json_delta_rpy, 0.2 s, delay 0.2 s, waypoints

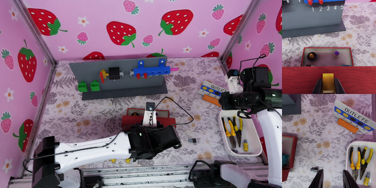R 256 -326 264, 50 0 -87, 0 -100 0, 32. L 202 -12 217, 78 -9 -62, -11 -99 0, 16. Camera -90 42 874, 55 -4 -84, -5 -100 1

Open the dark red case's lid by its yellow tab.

{"right": {"position": {"x": 0.9, "y": 0.0, "z": 0.7}, "rotation": {"roll": -0.2, "pitch": -0.3, "yaw": -0.2}, "grip": 0.35}, "left": {"position": {"x": -60.6, "y": 8.1, "z": -16.0}, "rotation": {"roll": 0.7, "pitch": 6.2, "yaw": 0.0}, "grip": 0.12}}
